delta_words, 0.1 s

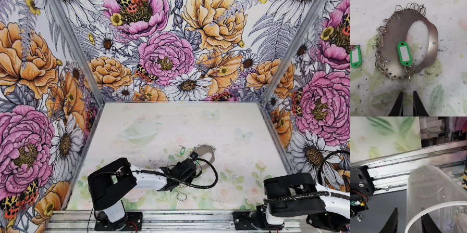R 548 790 120, 2 100 0, 98 -1 -18, 31. L 77 847 363, 44 71 55, 77 2 -64, 13. Camera 886, 0 76 65, 100 0 0

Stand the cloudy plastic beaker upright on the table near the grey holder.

R left 3 down 2 away 1 cw 1 tipleft 1 open 1 L left 2 up 20 near 5 tipnear 4 tipleft 2 open 1
